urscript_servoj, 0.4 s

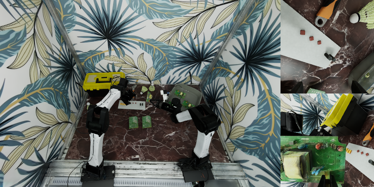R joints 15 111 43 68 -43 55, 413 -69 164, 51 86 0, 48 -29 -83, 7. L joints -20 125 108 -47 21 -59, 473 71 114, 24 -47 -85, 49 -69 53, 67. Camera -93 67 887, 63 -6 -78, -9 -100 1
servoj([0.2696, 1.9440, 0.7505, 1.1871, -0.7532, 0.9535]) # right
rq_move(235) # right
servoj([-0.3508, 2.1877, 1.8786, -0.8145, 0.3622, -1.0280]) # left
rq_move(68) # left

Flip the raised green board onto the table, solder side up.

servoj([0.2688, 1.9649, 0.7544, 1.2292, -0.7978, 0.9713]) # right
rq_move(255) # right
servoj([-0.3589, 2.0384, 1.7693, -0.5891, 0.9160, -1.6335]) # left
rq_move(1) # left
